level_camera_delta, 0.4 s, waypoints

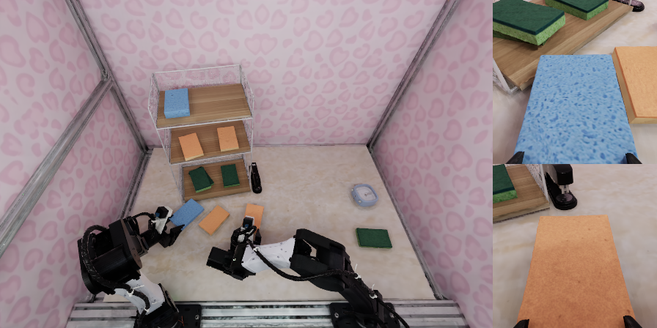R 8 845 386, 21 40 89, 97 0 -23, 54. L -273 850 420, 58 40 71, 78 -1 -63, 62. Camera 894, -1 77 64, 100 1 0

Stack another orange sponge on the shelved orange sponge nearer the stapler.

R500504500499500500460 L501498500501501500459
